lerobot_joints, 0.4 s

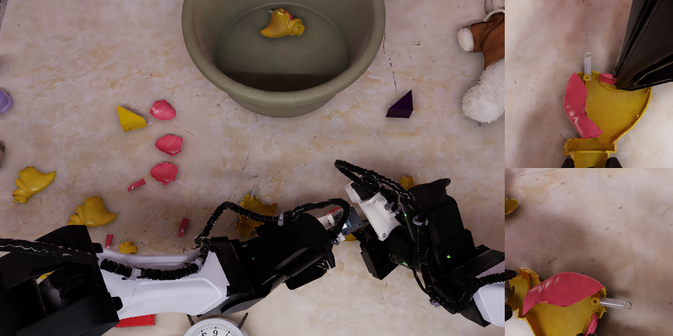R joints 28 79 16 15 -15 -3, 237 -129 22, 44 53 -73, 64 -75 -15, 3. L joints -64 105 47 10 -16 7, 227 -59 31, 51 -46 -73, -83 -50 -27, 22. Camera -7 -1 850, 39 4 -92, 2 -100 -4
{"right_j1.pos": 28.1, "right_j2.pos": 79.3, "right_j3.pos": 16.0, "right_j4.pos": 14.9, "right_j5.pos": -14.9, "right_j6.pos": -3.2, "right_grip.pos": 4, "left_j1.pos": -63.9, "left_j2.pos": 105.3, "left_j3.pos": 47.4, "left_j4.pos": 9.8, "left_j5.pos": -16.4, "left_j6.pos": 7.2, "left_grip.pos": 23}

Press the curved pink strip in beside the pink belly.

{"right_j1.pos": 28.3, "right_j2.pos": 80.1, "right_j3.pos": 15.3, "right_j4.pos": 13.0, "right_j5.pos": -14.2, "right_j6.pos": -3.1, "right_grip.pos": 0, "left_j1.pos": -64.0, "left_j2.pos": 105.2, "left_j3.pos": 47.4, "left_j4.pos": 9.9, "left_j5.pos": -16.7, "left_j6.pos": 6.9, "left_grip.pos": 17}
